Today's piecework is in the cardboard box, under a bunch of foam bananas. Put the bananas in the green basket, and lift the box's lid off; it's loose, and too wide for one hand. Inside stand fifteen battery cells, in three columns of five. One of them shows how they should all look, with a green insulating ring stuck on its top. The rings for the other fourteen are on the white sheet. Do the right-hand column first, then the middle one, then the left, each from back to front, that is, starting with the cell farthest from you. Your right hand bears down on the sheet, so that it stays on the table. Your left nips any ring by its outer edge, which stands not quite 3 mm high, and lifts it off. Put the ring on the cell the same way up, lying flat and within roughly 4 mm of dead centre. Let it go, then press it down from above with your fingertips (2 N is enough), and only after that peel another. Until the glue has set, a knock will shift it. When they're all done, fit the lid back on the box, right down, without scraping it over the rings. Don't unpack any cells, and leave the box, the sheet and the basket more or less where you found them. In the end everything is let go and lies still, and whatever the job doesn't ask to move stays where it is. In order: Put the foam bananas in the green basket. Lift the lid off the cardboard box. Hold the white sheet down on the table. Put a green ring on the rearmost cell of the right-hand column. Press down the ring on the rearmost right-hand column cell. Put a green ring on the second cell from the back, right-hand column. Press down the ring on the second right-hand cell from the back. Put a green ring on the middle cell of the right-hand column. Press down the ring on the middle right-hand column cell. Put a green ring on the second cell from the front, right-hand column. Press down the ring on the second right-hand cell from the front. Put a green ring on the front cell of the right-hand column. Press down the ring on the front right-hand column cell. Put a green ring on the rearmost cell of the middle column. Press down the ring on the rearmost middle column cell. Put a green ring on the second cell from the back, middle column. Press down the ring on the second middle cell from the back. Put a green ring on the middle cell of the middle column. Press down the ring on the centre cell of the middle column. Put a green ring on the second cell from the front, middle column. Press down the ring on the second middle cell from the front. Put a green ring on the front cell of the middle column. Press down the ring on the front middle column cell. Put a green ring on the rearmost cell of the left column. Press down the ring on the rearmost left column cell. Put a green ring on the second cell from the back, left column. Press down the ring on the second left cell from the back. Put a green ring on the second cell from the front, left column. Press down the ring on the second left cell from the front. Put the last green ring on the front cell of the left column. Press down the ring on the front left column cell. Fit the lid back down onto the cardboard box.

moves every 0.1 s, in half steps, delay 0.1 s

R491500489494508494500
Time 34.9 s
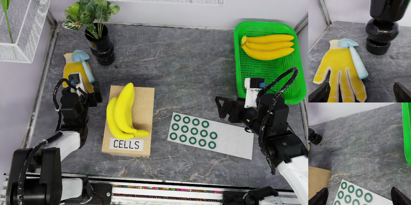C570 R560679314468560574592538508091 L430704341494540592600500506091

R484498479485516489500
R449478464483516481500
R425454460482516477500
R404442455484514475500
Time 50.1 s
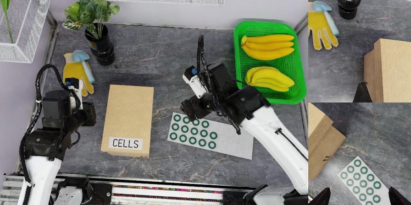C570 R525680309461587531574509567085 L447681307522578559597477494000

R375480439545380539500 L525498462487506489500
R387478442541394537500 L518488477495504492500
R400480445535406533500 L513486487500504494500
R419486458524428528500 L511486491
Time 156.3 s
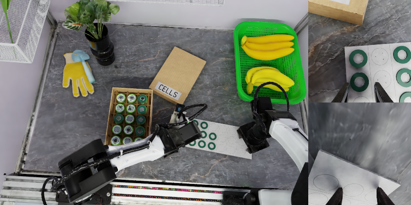C570 R587724284499599488536489407050 L519720299517586548596498471037

R500504496 L496526498496500506500
R500504496 L496522498496500506500
R500504496 L496516500
R500504496 L498512500
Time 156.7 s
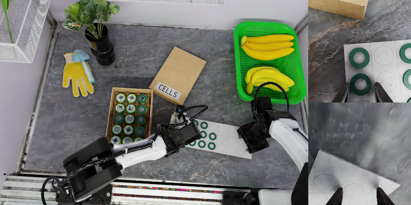C570 R587724284499599488536489407050 L518723299514587547596500471037

R500504496 L498512500498500504500
R500504496 L498512498
R500504496 L496510498
R500504496 L496508498
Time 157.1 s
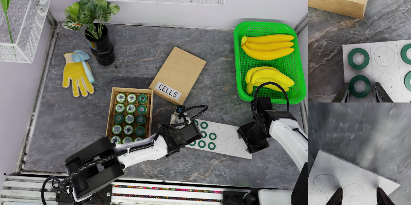C570 R587724284499599488536489407050 L519724299514587547596500471037

R500504496 L494508496
R500504496 L494508496
R500504496 L494508496
R500504496 L494508496
R500504496 L494508496
R500504496 L494506496
R500504496 L494506496
R500504496 L494506498
R500504496 L496506498
R500504496 L496506496
R500504496 L496506496
R500504496 L496506498
R500504496 L496506496
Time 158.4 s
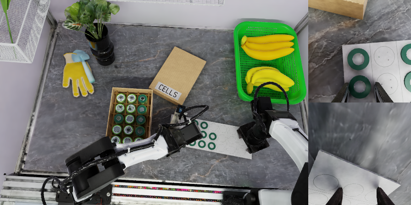C570 R587724284500599488536489407050 L519724299513587547596501471037

R500504496 L496506498498500500488
R500504496 L496506498498500500488
R500504496 L496506498498500500493
R500504496 L498506496
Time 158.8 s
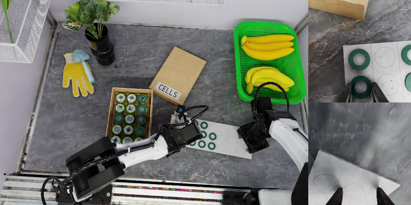C570 R587724284500599488536489407050 L519724299513587547596501472030

R500504496 L498506496
R500504496 L498506496
R500504496 L504490506500500496506
R500504496 L509476515501498490500
R500504496 L511460519505496488500
R500504496 L514444523507496483500
R500504496 L497428512498502496500
R500504496 L480412502491506511500
R500504496 L478358496495520510500
R500506496 L471316490500532506500
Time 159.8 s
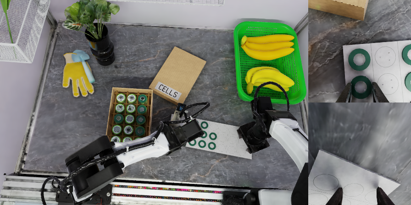C570 R587724284500599488536489407050 L518721299511590543595503470030

R498504496 L465286483508542493500
R498504496 L468278480513550483500
R498504496 L445308462514554479500
R498504496 L424336446516556479500
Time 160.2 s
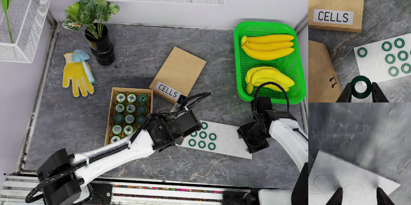C570 R587724284500599488536489407050 L513689296523588542587501451030

R498504496 L400390431517552481500
R500504496 L388436422515546483500
R498504496 L394474428511538487500
R498504496 L407488437509532489500
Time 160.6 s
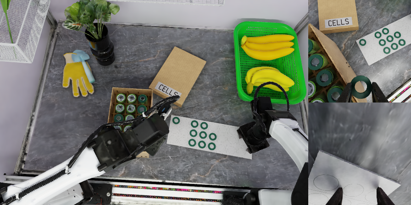C570 R587724284500599488536489407050 L497677286537584541577498436030

R498504496 L439500457507522491500
R498504496 L460514471504516496500
R498504496 L485518487502510500500
R498504496 L496516498500506500500
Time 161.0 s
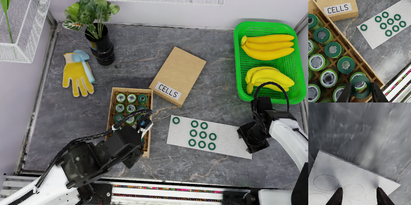C570 R587724284500599488536489407050 L485682279538585537570499429029

R498504496 L504500504504504496500
R498504496 L506490506505504492500
R498504496 L506482506507502489500
R498504496 L508478505507502489500
